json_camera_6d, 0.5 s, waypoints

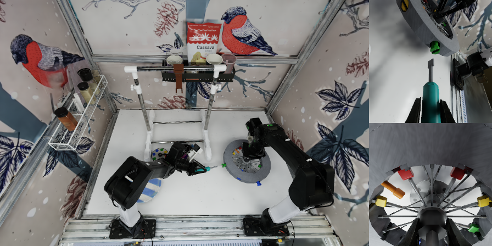R 331 180 846, -2 62 79, 99 13 -8, 32. L 97 239 827, 93 29 24, 23 8 -97, 21. Camera 894, 1 -63 -77
{"right": {"position": [0.331, 0.180, 0.846], "rotation": [0.149, -0.777, 0.612, 0.989, 0.129, -0.077], "gripper": 0.032}, "left": {"position": [0.097, 0.239, 0.827], "rotation": [0.298, -0.955, -0.009, 0.227, 0.079, -0.971], "gripper": 0.021}}

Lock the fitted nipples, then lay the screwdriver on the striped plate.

{"right": {"position": [0.331, 0.180, 0.846], "rotation": [0.149, -0.775, 0.614, 0.989, 0.128, -0.078], "gripper": 0.000}, "left": {"position": [0.102, 0.235, 0.825], "rotation": [0.303, -0.953, -0.024, 0.196, 0.087, -0.977], "gripper": 0.000}}
